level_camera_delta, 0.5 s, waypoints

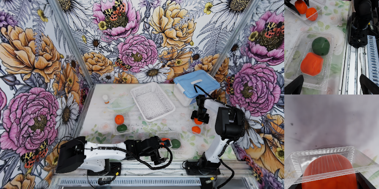R 445 860 436, 19 98 -7, 87 -20 -46, 73. L 129 761 201, 77 61 17, 21 1 -98, 93. Camera 891, 0 77 64, 100 0 0

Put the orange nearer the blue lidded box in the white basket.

R502502500500500499480 L500500500500500500501
